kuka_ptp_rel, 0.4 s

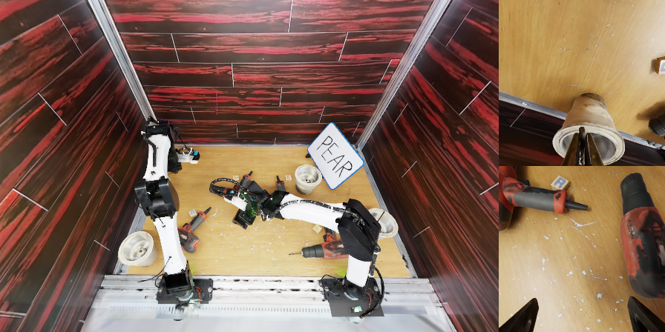R joints 55 108 79 -23 -6 -7, 261 108 110, 25 55 -80, 91 -42 0, 83. L joints 10 130 134 -89 -4 81, 439 395 164, 7 10 -99, -94 -33 -10, 4. Camera -134 62 897, 63 0 -78, 0 -100 -1

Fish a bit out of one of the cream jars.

R: PTP_REL {A1 -6.92, A2 0.55, A3 -0.02, A4 -1.23, A5 -4.57, A6 -6.50}
R: GRIP(83.8)
L: PTP_REL {A1 -4.86, A2 1.46, A3 -1.70, A4 1.04, A5 -2.23, A6 -7.52}
L: GRIP(0.0)
